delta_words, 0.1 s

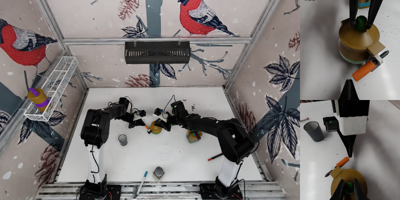R 36 790 471, -78 59 20, 25 0 97, 14. L -48 841 493, 80 60 -6, -7 -1 -100, 0. Camera 883, -1 77 64, 100 1 0

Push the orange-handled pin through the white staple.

R right 0 close 5 L right 3 near 5 tipaway 0 open 1
